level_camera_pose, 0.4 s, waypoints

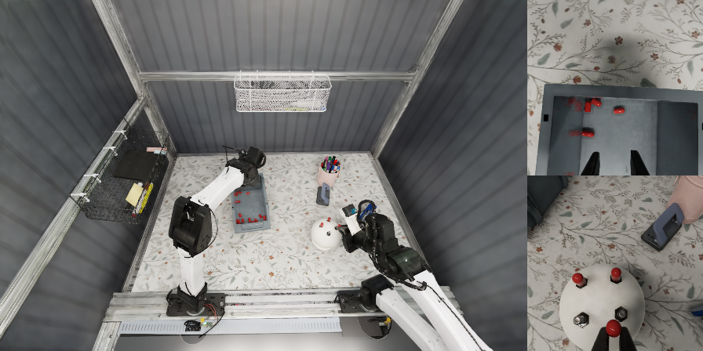R 277 724 348, -32 65 69, 89 -4 45, 9. L -84 739 581, -11 85 51, 98 1 19, 26. Camera 887, -1 77 64, 100 1 0
R569681337468565569589496545009 L479685395489585551598501519026

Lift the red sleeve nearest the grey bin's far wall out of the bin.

R569681337468564569589496545004 L479687396489583554598501519033
